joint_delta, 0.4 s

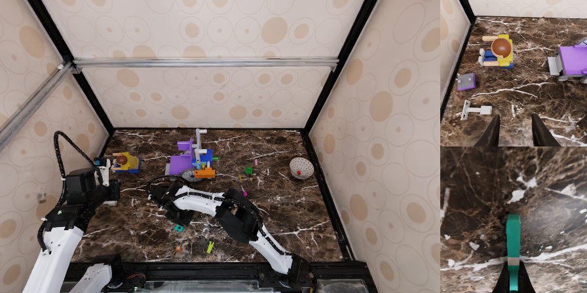R joints 64 133 105 -62 0 87, 199 92 14, 0 1 -100, -40 -91 -1, 10. L joints 4 48 46 -39 1 1, 271 326 213, 76 4 -65, 5 -100 1, 35. Camera -109 -58 888, 64 -1 -77, 0 -100 1

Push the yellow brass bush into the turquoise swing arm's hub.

R505396454549572325494 L505585602400580439499
